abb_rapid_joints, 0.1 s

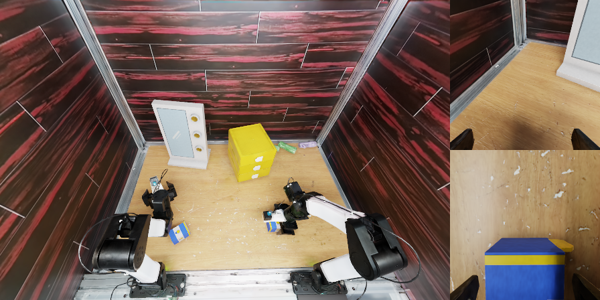R joints 13 87 43 -40 -21 -79, 220 -185 33, -2 37 -93, 100 5 0, 81. L joints -2 92 19 53 -28 -6, 371 368 103, 85 44 -29, 45 -89 -5, 87. Camera -76 60 882, 66 -2 -75, -2 -100 1
T_ROB_R: MoveAbsJ [13.3,87.3,42.5,-40.3,-20.9,-78.7], vmax, fine, tool0;
T_ROB_R: g_MoveTo 81.2;
T_ROB_L: MoveAbsJ [-2.0,91.6,19.2,53.1,-28.2,-6.0], vmax, fine, tool0;
T_ROB_L: g_MoveTo 87.2;

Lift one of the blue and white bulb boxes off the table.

T_ROB_R: g_MoveTo 76.7;
